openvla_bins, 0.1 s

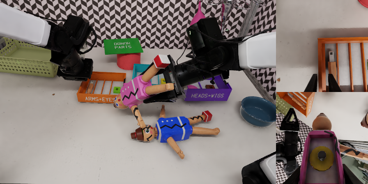R 19 -10 506, -90 31 31, 24 94 -25, 60. L -195 -49 687, -1 32 95, 100 6 -1, 17. Camera 480, 3 -76 -65

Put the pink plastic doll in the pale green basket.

128 128 128 128 128 128 52 130 123 121 133 132 130 45
